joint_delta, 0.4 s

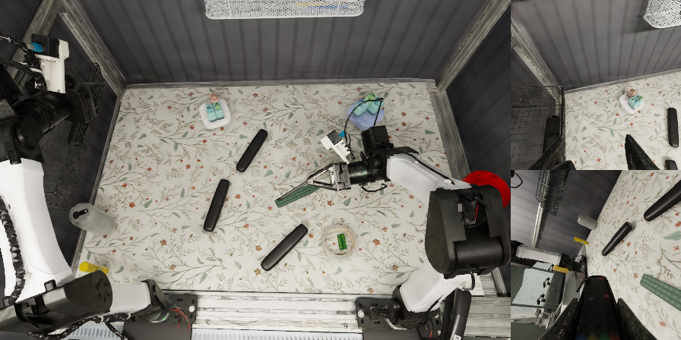R joints 7 105 63 -35 -77 -15, 309 -99 145, -9 98 -20, 47 -14 -87, 35. L joints 22 87 106 -50 25 20, 411 386 406, 87 -12 -47, -18 -98 -10, 53. Camera -1 -3 868, 42 7 -90, 2 -100 -6

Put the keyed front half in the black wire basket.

R510470572381528345465 L455451406491607520505
